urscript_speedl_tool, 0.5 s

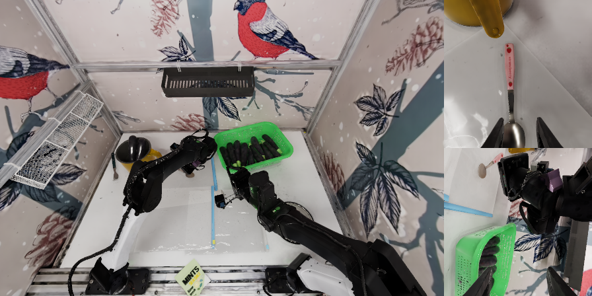R 29 597 371, -52 31 79, -23 -95 23, 55. L -187 734 508, -50 79 34, 53 -3 85, 35. Camera 795, -1 77 64, 100 1 0

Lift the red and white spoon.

speedl(in_tool([0.000, 0.000, 0.000, 0.00, 0.00, 0.00]), a=5) # right
rq_move(102) # right
speedl(in_tool([0.002, -0.001, 0.000, 0.01, 0.00, 0.00]), a=5) # left
rq_move(160) # left
